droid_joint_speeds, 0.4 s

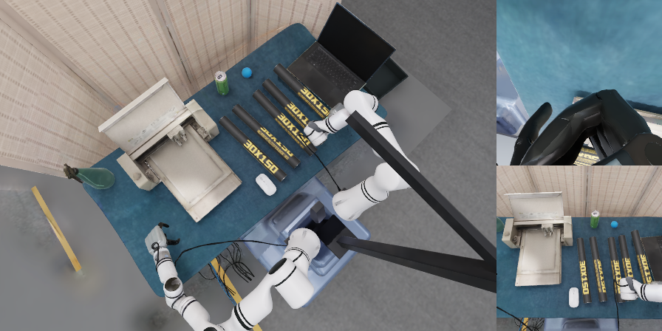R joints 62 -86 11 -89 60 92 -8, 312 -406 61, 51 11 -85, 7 -99 -9, 48, tips -27 93 121, -37 132 139, -36 83 85, -46 84 66, -63 80 59. L joints 0 -70 -61 -70 41 -17 47, 352 481 104, -14 -51 -85, 97 8 -21, 69, tips 8 83 128, 21 142 144, 23 80 81, 36 84 68, 53 80 60. Camera 188 199 1258, 15 -13 -98, -65 -76 0

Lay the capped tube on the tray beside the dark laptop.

[-0.02, -0.15, -0.05, 0.19, -0.05, -0.05, -0.02, 0.76, 0.000, 0.000, 0.000, 0.000, 0.000, 0.000, 0.000, 0.000, 0.000, 0.000, 0.000, 0.000, 0.000, 0.000, 0.000, 0.00, 0.00, 0.00, 0.00, 0.00, 0.00, 0.00, 0.21, 0.000, 0.000, 0.000, 0.000, 0.000, 0.000, 0.000, 0.000, 0.000, 0.000, 0.000, 0.000, 0.000, 0.000, 0.000]
